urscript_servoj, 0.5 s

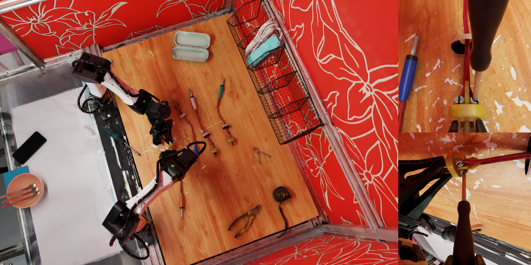R joints 30 86 59 -54 -37 45, 192 -77 119, -18 58 -79, -26 -81 -53, 18. L joints -42 96 38 10 25 55, 233 0 42, 18 -73 -66, -92 12 -38, 14. Camera 246 -350 1400, 9 24 -97, 94 -33 1
servoj([0.5274, 1.5009, 1.0263, -0.9419, -0.6385, 0.7785]) # right
rq_move(206) # right
servoj([-0.7254, 1.6674, 0.6549, 0.1789, 0.4335, 0.9637]) # left
rq_move(217) # left

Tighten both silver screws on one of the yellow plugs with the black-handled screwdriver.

servoj([0.4388, 1.2954, 0.6891, -0.4912, -0.8359, 1.4240]) # right
rq_move(244) # right
servoj([-0.7199, 1.6616, 0.6536, 0.1924, 0.4478, 0.9708]) # left
rq_move(235) # left
